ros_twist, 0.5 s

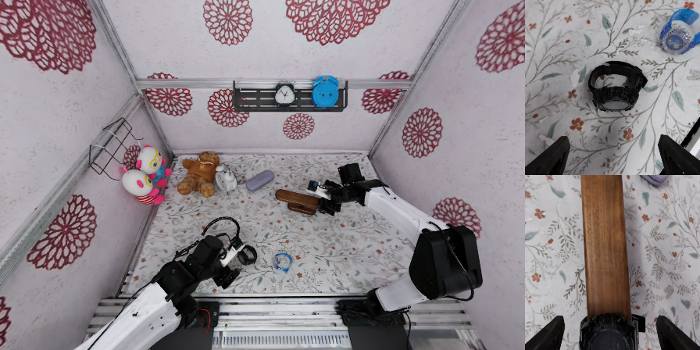R 373 -183 121, 38 39 -84, 91 -34 25, 80. L 146 168 77, 38 -43 -82, -76 -65 -1, 80. Camera -58 59 799, 64 -1 -77, -1 -100 0

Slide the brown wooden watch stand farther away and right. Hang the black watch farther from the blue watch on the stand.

right_twist: {linear: {x: 0.000, y: 0.000, z: 0.001}, angular: {x: 0.00, y: 0.00, z: 0.00}}
right_gripper: {position: 0.080}
left_twist: {linear: {x: -0.001, y: -0.002, z: 0.001}, angular: {x: 0.00, y: 0.00, z: 0.00}}
left_gripper: {position: 0.080}
